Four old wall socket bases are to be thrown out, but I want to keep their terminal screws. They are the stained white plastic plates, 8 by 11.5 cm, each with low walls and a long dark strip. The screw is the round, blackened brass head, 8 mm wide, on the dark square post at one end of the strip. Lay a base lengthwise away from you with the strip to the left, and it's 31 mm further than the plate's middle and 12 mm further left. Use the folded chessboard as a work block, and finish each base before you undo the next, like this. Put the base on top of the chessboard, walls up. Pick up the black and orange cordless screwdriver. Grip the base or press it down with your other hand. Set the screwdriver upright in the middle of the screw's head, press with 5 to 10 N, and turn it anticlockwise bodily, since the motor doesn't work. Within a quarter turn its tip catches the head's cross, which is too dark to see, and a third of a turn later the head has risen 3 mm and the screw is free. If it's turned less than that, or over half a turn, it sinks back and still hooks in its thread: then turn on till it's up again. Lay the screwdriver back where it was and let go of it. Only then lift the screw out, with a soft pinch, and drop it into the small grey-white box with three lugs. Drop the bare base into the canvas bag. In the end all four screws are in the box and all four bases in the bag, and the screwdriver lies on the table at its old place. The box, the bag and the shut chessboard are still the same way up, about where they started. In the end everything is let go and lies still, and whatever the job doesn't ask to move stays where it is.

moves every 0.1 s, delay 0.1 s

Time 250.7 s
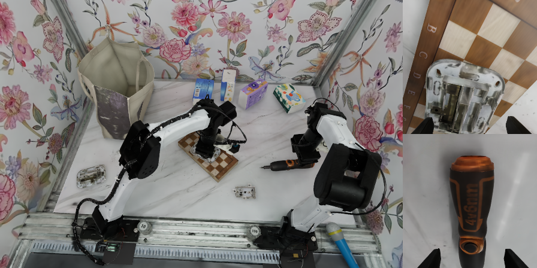C556 R593699356499600499510499401061 L505700367500600504466504406068

L488490509496518499500
L497497497496513500500
L500502490495509500500
L501502491495506500500
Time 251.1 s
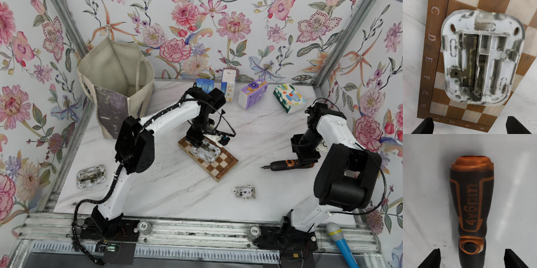C556 R593699356499600499510499401061 L499697374501600505452505412068

L501502491495504500500
L501502491495503500500
L501502492495502500500
L502501494497501499500
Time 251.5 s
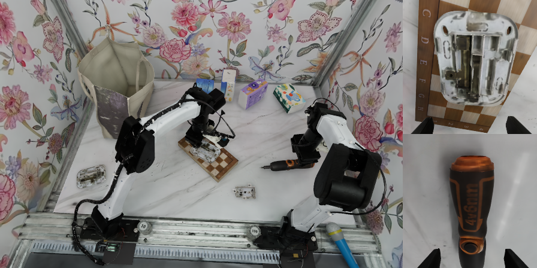C556 R593699356499600499510499401061 L499697372500600502449502414068

L502499497
L502498499
L501498500
L501498501
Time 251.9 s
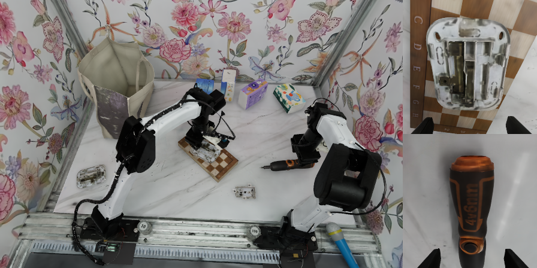C556 R593699356499600499510499401061 L499698371501600500449500414068

L500498501
L500498501
L500498501
L500498501
L500498501
L500498501
L500498501
hold
L503506502501501499500
L505514503502501499500
L503518502
L502519500
